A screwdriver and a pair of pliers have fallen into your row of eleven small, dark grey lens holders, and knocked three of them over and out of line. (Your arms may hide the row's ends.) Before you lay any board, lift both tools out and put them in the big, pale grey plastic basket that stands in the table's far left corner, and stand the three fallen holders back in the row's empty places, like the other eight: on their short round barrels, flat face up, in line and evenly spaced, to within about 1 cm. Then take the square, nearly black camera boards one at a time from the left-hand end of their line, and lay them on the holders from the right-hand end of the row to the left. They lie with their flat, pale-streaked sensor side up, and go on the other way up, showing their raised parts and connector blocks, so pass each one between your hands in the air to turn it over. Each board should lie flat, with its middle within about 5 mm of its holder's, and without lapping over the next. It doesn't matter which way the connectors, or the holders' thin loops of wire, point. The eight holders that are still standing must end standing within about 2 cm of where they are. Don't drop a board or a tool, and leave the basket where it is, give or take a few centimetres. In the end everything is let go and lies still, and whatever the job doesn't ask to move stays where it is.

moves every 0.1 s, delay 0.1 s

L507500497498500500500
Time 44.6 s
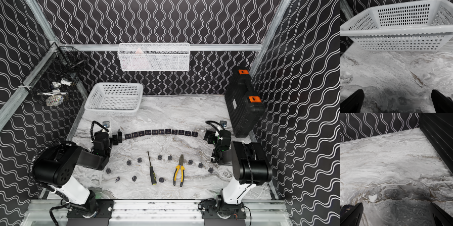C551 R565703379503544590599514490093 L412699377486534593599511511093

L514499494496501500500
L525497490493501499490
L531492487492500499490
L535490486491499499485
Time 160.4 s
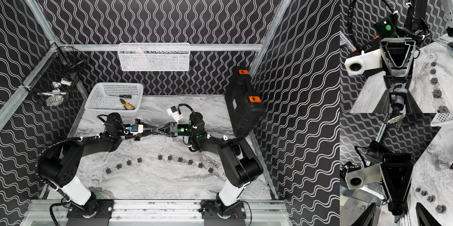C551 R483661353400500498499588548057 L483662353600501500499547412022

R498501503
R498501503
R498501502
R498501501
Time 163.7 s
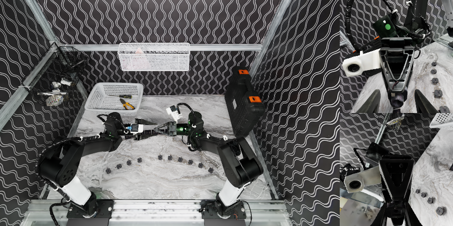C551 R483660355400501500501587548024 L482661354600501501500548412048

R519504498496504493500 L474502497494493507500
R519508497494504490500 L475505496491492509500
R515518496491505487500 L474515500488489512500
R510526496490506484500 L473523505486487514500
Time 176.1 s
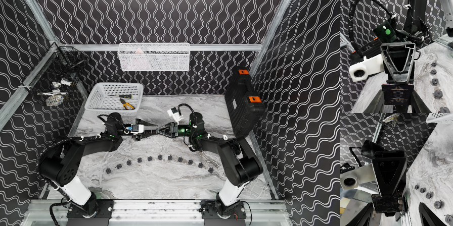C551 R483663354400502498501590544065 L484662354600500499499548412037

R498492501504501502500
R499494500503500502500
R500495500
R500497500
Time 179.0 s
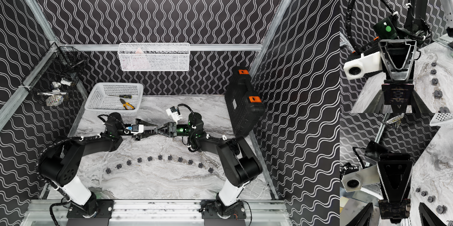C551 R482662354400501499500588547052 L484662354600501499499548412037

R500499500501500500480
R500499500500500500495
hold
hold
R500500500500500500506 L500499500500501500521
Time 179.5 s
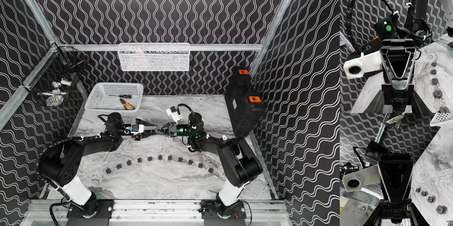C551 R482662354400500499500588547037 L484662354600501499499548412037

L500499499500501500521
L500499500500500500514
hold
hold
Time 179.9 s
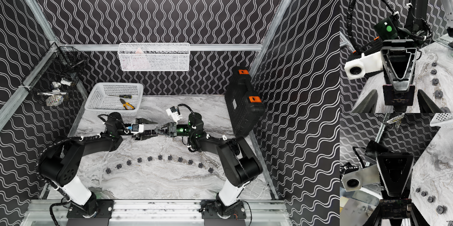C551 R482662353400500499500588547037 L484661354600501499499548412056

hold
R506500500 L494500499
R512500500 L489500499
R519500500501502497500 L484501499498499501500
R524500500503503494500 L479504499497497503500
R526503497504503491500 L477508498494495506500
R526509494504502489500 L477510497491493509500
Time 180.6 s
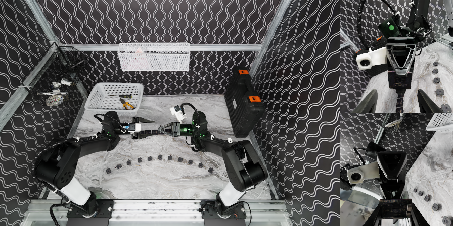C551 R488659354400504504505585552037 L479659354600501503502549413056

R525517491502502487500 L478516499489491511500
R525522489501502486500 L478523503486489513500
R525523488501502485500 L479531509484487516500
R526523488502502484500 L479534513483486517500
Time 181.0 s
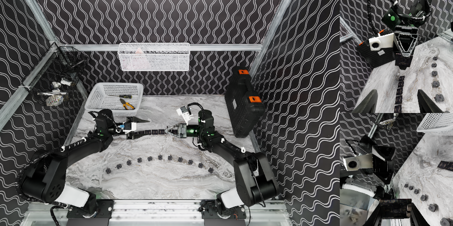C551 R496661352402515509517581556037 L473660354599511511505544410056

R528523488502502482500 L479533516484486519500
R529521487503502481500 L478532516485486520500
R531520486504501478500 L478533516486487521500
R533522483505500476500 L478534515485487521500
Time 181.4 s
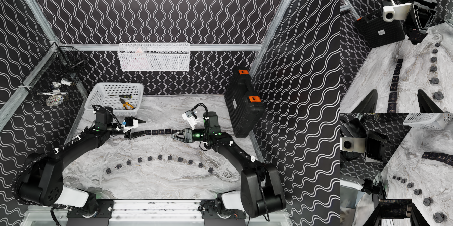C551 R505667349406532514534574559037 L467666360593530522511534407056

R535523481504499474500 L478536514485488522500
R537525479504498473500 L478538515484488522500
R537524478503497473500 L478541515483488523500
R537523478502496472500 L477541514483489523500
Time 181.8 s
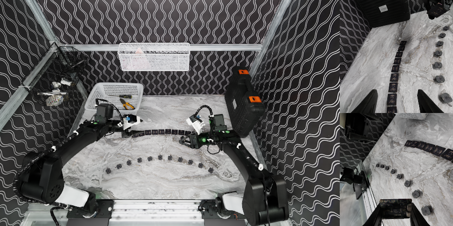C551 R516673344417554518551558564037 L462671365582550528516527405056

R536522479502495472500 L477540513483489524500
R536521479501494472500 L478539512484490524500
R537520479500493473500 L479539511484491524500
R537519479500493473500 L479538509484492524500
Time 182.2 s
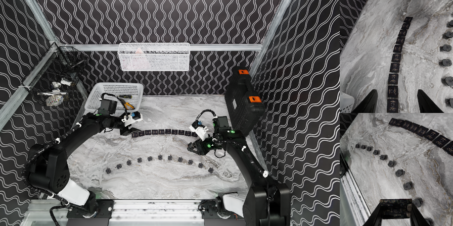C551 R526679339434573517561539568037 L456678371566569530521521405056

R537519480499491473500 L480538508483494525500
R536518480499491473500 L481538506483495525500
R536519480497490474500 L481538505483495525500
R536518480496490474500 L479539503483495525500
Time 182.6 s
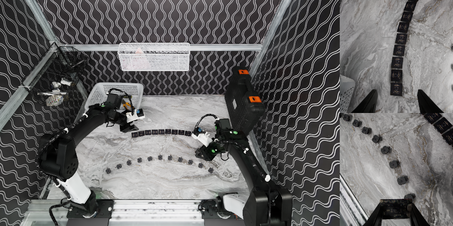C551 R536684334455588514563520575037 L452685376547585525524515404056

R537520479495489475500 L479538502483496525500
R537522478494488475500 L479538502483497526500
R535524477493487476500 L481538500483498525500
R532525477491488478500 L482537497483498524500
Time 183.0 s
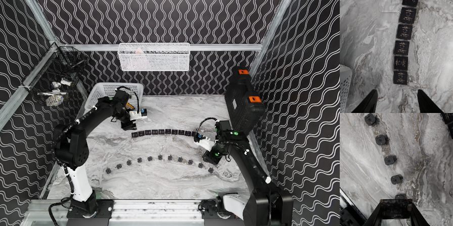C551 R546689331476596511557505582037 L447692381526595517524510404056

R525520480492490483500 L484532493485498520500
R518518484492490485500 L486529490486499518500
R513518487492491487500 L489527488487499516500
R509518489492491489500 L492526489488499514500
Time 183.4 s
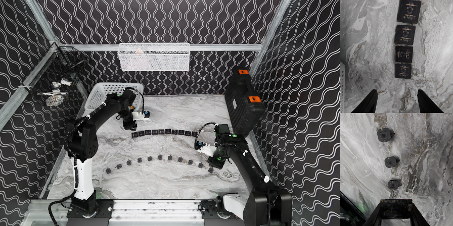C551 R552694328492599507549498587037 L444698382510599509523507403056

R507518490492493491500 L493526489488499512500
R506514492493495494500 L493522489490499510500
R504512493494496495500 L494520489491498508500
R502512493494496496500 L495520489491498507500
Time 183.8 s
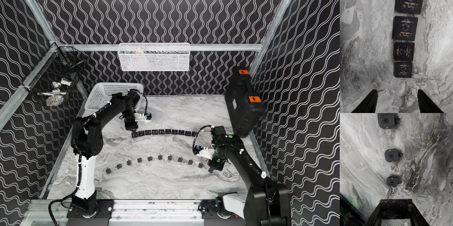C551 R554697327499600505543496590037 L443701382502600505522505403056

R501513492494496496500 L496521490491499507500
R501514492494496496500 L497523491491499507500
R501511493494498497500 L497521490492499506500
R500509493494499498500 L497518490492499505500
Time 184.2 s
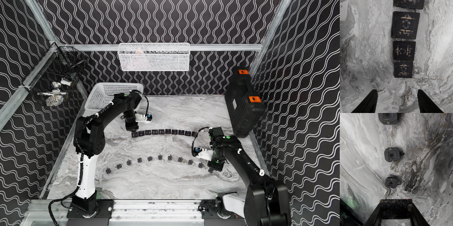C551 R554700327503600504539495592037 L443703382498600503521503402056

R500506493494500499500 L497515490493498504500
R500505492494500500500 L497514490493498503500
R500505491494500500500 L497515490493498503500
R500505491494500500500 L497515490493499503500
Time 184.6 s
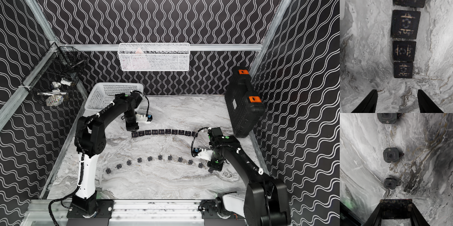C551 R554701328503600504538495592037 L443703382497600502522503402056

R500504491495501500500 L497513491494499503500
R500503492495501500500 L498508493496499502500
R500502494497500500500 L499502496
R500501496
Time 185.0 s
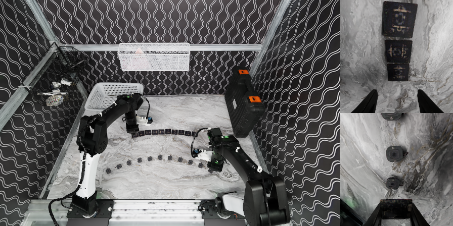C551 R554702326504600500538499592037 L443707380494600497523498403056

R499500498
hold
hold
hold
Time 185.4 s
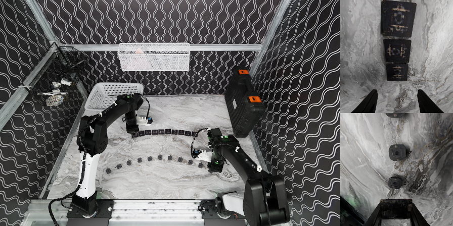C551 R554702325504600499538499593037 L443707380494600497523498403056

hold
R497505510504500502500 L503506507503501499500
R495510519507501502500 L505511513505500498500
R495510520507501502500 L505512514505500498500
R496513514505501501500 L503518508
R498514508503500501500 L500521501500500500500
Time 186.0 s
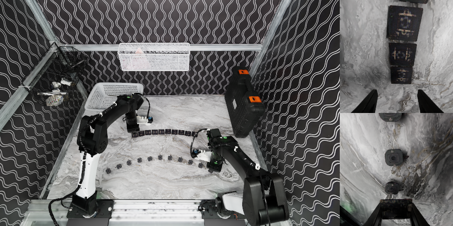C551 R553705328503600502538497592037 L443708382495600501523502403056

R499516502500500501500 L499522498
R499513503 L499518499499500500500
R499510504 L499515500
R499509504501501500500 L499514500499500500500
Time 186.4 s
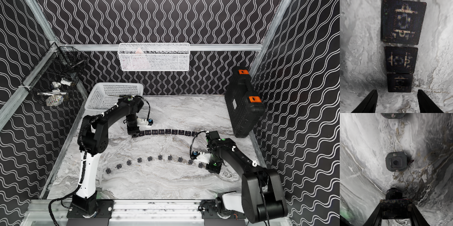C551 R553709326503600500538499593037 L443713381495600498523500403056

R500509503 L499514499
R500507503 L499513500
R500506502501501500500 L499512498
R500505500500501500500 L498511497499500500500
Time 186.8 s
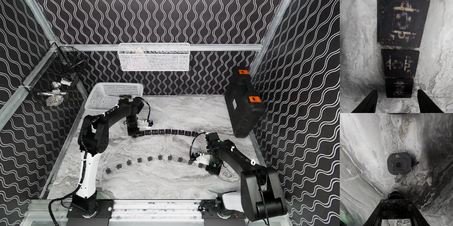C551 R553711325503600499538500593037 L443715380494600498523499403056

R500504500 L498509497
R500503501 L499506498
R500502503 L499505500
R500501504 L500504501
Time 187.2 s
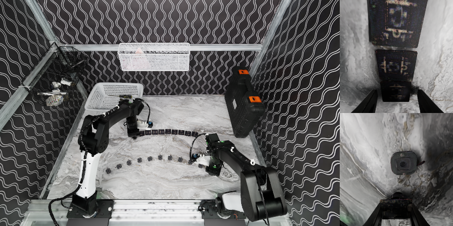C551 R554712324503600498538501593037 L442717379494600497523498403056

R500501504 L500503501
R500501503 L500503501
R500501503 L500502501
hold
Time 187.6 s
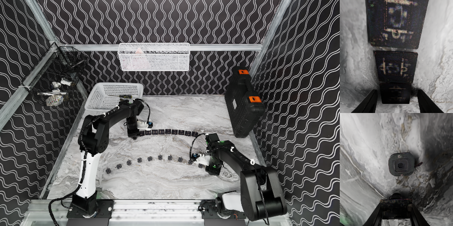C551 R553712325503600499538500592037 L442717379494600497523498403056

hold
hold
hold
hold
R500499500500500500526 L500500500499501500475
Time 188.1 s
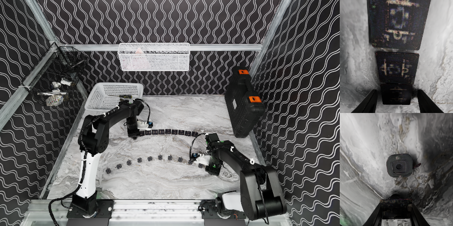C551 R553712326503600499538500592037 L442717379494600497523499403056

R500499500500500500526 L500500500499501500475
R500499500500500500517 L500500500499500500485
L501500499499500500495
L501500499499500500495
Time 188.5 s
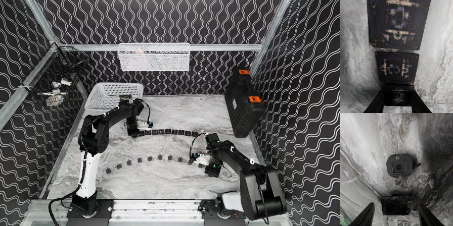C551 R553712326503600499538500592061 L442717379494600497523498403037

L501500500500500500495
R500493500 L499494500500500500505
R500486500 L497488500
R500476500501503503500 L494479499501500498500
R499468503503507506500 L493470499502500497500
R494464504504511512500 L493463499506499491500
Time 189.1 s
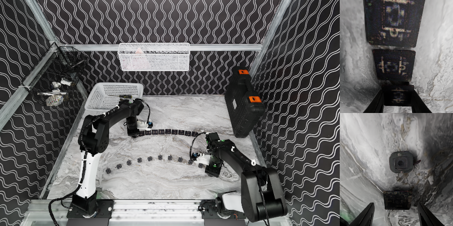C551 R554708326501600500540500592061 L442716378494600495523496403037

R490465504503515516500 L493454501510498485500
R481467505502515520500 L499451499514498479500
R474469508502515522500 L507453498516499476500
R468470511503514524500 L516460495517501475500
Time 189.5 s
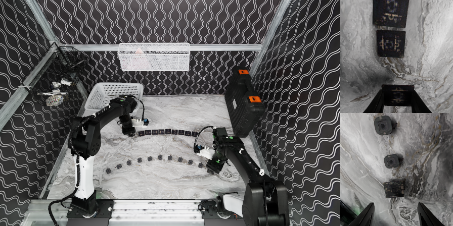C551 R551699328486599504553504584061 L439706375508600501526499403037

R466470514503514526500 L522463496517502474500
R465470516503514527505 L524464497517503474500
R464469519502513528505 L524463499518503473500
R463468520502512529500 L524462499519504473500
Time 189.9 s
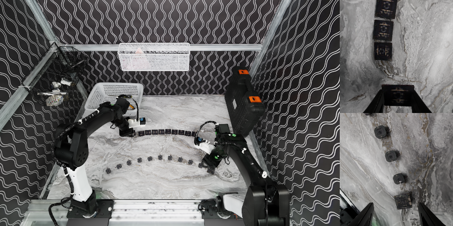C551 R542693331465593508562517576065 L445699370530595511525503403037

R463468522502511529500 L524461498519505473500
R463468524502510530500 L525459498519506473500
R463468525501510530500 L525459498519506472500
R462466526501508531500 L525459496519507472500
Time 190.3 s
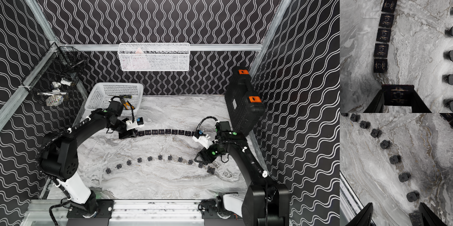C551 R533687334443582511564535568065 L451692367551584519522509403037

R462464527501507531500 L525458495519508472500
R461462527501505532500 L525456495519508473500
R460461527501504532500 L525455495519508473500
R459460527500502532500 L525455494518509473500
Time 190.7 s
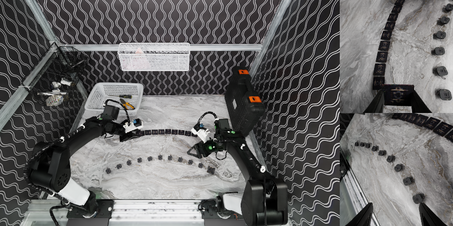C551 R523680340425564514558555560065 L457686363569568524519515403037

R459461526499500532500 L525455492518510473500
R459463524498499531500 L525454491518511473500
R460463522497498530500 L526453489519512473500
R463465520497497528500 L527452487519513474500
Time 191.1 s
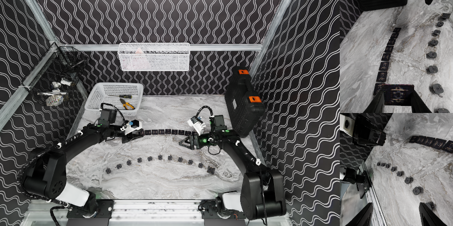C551 R511673346410542513542572555065 L463680360584549524515521403037

R467467519498496525500 L526451486520514474500
R470469517499495523500 L527451484520515475500
R472469515500495521500 L526451484520516476500
R473471513501494519500 L526454485520515477500
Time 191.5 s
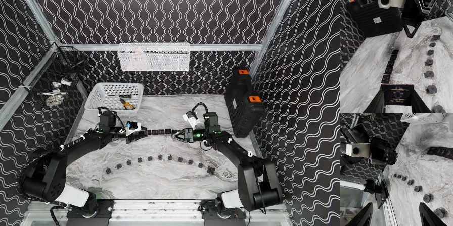C551 R502668351403523509524584549065 L471672357595527518510529405037

R473471511502494517500 L525460486518515479500
R473475508502494516500 L524471488516514482500
R473478504502494515500 L522476491515513483500
R475482501503495512500 L517479492514510486500
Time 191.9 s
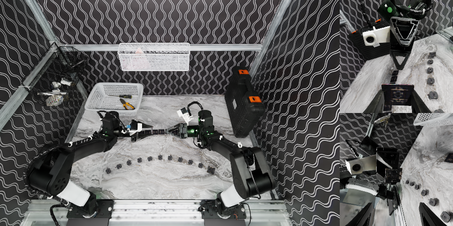C551 R493665354401510503510589544065 L479666355599510507503538407037

R478483501505497509500 L512480492512507489500
R482484500506498507500 L508479493511505491500
R486486502507500506500 L506481494510504493500
R488488505507501505500 L504485495508502494500
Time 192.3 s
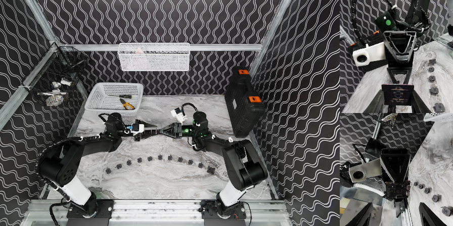C551 R487664353400504497502591542065 L483665354600502501500543410037

R489489506507502504500 L502486496507501496500
R489489506507503503500 L501485497507501496500
R490488507508503503500 L500487497506500497500
R491488508508503503500 L500487497506500497500
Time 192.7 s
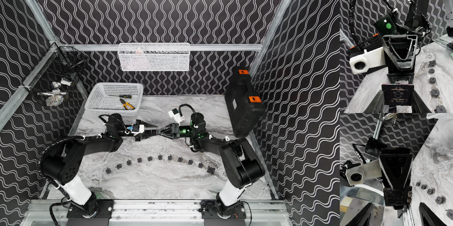C551 R484664352400503496501591542065 L484664354600501500499544410037

R491487509508503503500 L500487498505500497500
R493488509508503503500 L500488498505500497500
R495488508508503503500 L500490498504500498500
R496488508507503503500 L500492498503500498500
